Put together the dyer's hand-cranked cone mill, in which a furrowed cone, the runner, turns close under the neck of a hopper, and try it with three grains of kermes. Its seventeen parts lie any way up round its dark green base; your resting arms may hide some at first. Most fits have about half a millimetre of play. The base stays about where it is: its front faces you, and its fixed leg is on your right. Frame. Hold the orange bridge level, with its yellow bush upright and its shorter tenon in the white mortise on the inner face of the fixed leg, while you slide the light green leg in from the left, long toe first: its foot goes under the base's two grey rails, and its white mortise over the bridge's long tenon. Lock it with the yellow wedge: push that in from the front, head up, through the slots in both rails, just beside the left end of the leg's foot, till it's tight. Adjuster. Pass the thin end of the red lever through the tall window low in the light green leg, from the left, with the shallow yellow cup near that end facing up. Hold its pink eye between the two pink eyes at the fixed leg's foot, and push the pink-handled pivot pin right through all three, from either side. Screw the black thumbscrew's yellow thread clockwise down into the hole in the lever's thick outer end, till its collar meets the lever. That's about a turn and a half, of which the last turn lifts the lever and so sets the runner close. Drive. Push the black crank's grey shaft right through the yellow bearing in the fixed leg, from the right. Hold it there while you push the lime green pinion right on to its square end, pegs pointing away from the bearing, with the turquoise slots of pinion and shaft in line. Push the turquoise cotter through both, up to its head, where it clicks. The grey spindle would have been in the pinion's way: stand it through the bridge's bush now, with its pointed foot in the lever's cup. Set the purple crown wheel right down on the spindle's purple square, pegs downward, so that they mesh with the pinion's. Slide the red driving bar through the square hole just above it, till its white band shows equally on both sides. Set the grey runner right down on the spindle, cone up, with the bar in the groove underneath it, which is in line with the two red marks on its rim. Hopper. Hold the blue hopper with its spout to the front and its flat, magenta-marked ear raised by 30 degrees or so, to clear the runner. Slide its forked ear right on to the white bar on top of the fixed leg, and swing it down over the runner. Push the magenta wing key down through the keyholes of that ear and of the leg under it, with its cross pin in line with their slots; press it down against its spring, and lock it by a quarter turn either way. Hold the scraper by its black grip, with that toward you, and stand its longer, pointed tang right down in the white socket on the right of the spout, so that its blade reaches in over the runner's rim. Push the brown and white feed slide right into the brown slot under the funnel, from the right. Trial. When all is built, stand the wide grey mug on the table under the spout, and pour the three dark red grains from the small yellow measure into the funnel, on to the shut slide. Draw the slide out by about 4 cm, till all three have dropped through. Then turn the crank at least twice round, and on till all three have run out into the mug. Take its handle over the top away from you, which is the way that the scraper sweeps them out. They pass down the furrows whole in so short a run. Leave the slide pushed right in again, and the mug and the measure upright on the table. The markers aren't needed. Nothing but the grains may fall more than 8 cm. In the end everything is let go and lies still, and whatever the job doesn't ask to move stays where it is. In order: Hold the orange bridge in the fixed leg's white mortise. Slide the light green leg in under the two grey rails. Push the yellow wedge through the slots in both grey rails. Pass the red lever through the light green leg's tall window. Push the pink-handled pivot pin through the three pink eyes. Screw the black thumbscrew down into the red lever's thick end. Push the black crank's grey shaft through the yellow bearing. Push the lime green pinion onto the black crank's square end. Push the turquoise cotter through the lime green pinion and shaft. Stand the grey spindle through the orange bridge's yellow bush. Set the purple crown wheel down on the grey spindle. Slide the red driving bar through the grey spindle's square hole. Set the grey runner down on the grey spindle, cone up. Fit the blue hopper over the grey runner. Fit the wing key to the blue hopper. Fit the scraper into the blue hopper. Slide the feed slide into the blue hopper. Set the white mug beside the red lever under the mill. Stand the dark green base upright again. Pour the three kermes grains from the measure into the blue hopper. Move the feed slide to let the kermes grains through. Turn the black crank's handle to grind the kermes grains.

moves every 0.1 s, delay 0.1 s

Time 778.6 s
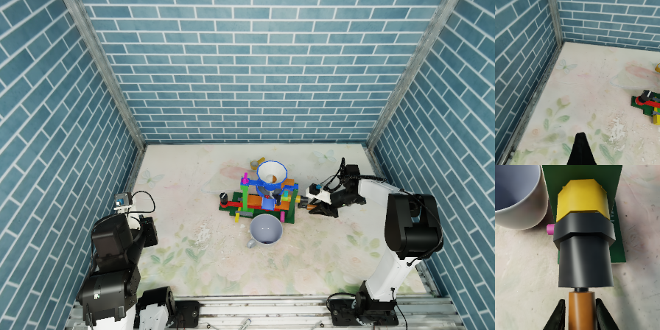C550 R559708368430570510514500599036 L428653330483552584598499520000

R500501503
R500500503
R500499503
R499497503
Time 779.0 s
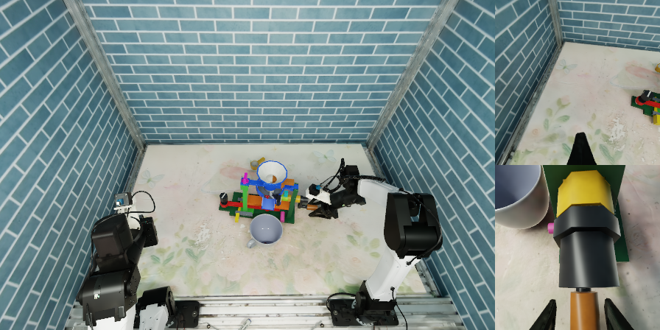C550 R559709368430571509514501599045 L428653330483552584598499520000

R500498503
R501496503
R502495502
R507491501
R511487498
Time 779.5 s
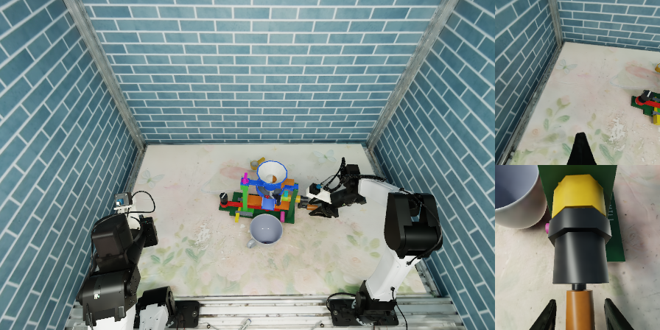C550 R559708369430570510514499599045 L428653330483552584598499520000

R517480496
R520476493
R518474491
R515475488
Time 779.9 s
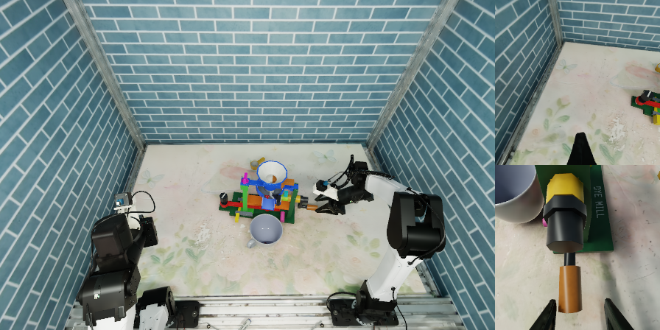C550 R566704370430571512516498599045 L428653330483552584598499520000

R508479488
R504482488
R500485490
R498487492
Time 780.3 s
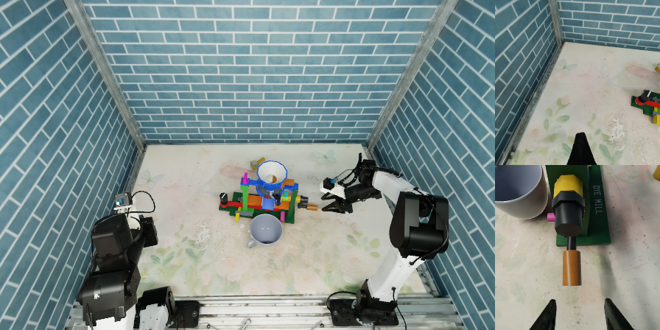C550 R570701369430571511515500599045 L428653330483552584598499520000

R498488494
R498488496
R498488496
R498488496
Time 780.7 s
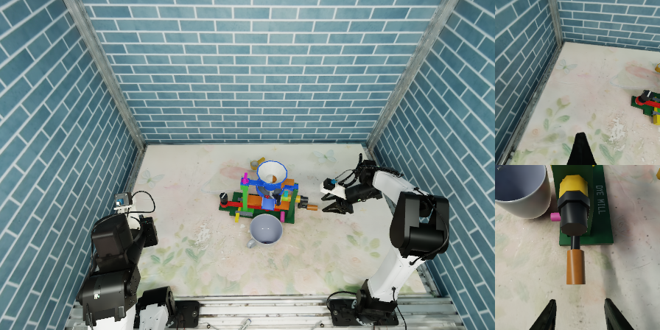C550 R570701368430571510514500599045 L428653330483552584598499520000

R498490497
R498493498
R498498499
hold
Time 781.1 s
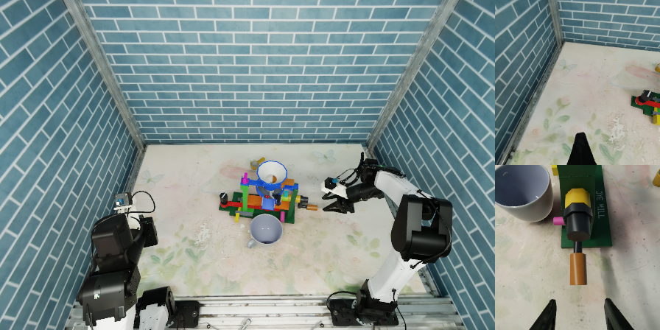C550 R569698368430570511514499599045 L428653330483552584598499520000

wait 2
R497502500
R495504500
R490509500501500499500
R486513500
